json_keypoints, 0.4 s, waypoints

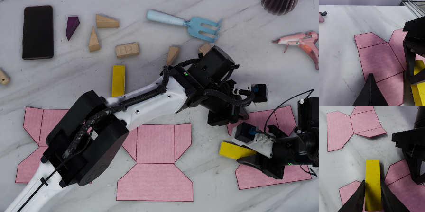R 221 -213 24, 16 63 -76, 96 -28 -3, 30. L 316 -223 14, -17 -75 -64, -98 17 6, 0. Camera -3 -1 850, 38 -2 -92, -1 -100 2
{"right": {"points": [201.8, -288.2, 115.1, 197.1, -206.0, 24.4, 244.7, -220.0, 22.8]}, "left": {"points": [336.5, -132.9, 90.8, 306.4, -221.4, 14.9, 326.0, -224.9, 13.8]}}

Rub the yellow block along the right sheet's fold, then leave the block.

{"right": {"points": [207.7, -290.0, 105.6, 219.3, -213.6, 13.3, 238.5, -219.4, 13.1]}, "left": {"points": [335.1, -129.2, 76.2, 305.5, -218.0, 0.4, 325.2, -221.4, -0.7]}}
